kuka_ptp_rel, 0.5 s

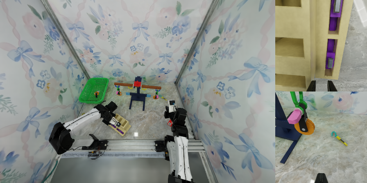R joints -12 29 32 -29 -19 -9, 248 -299 223, 89 15 -43, 17 -99 0, 0. L joints -36 74 52 -63 0 86, 175 177 98, 4 -5 -100, -85 52 -6, 18. Camera -121 -56 898, 63 0 -78, 0 -100 0

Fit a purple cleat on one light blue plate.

R: PTP_REL {A1 -0.19, A2 -0.03, A3 0.04, A4 -0.31, A5 -0.29, A6 -0.14}
L: PTP_REL {A1 0.42, A2 -0.06, A3 0.06, A4 0.01, A5 0.19, A6 -0.02}
L: GRIP(19.4)
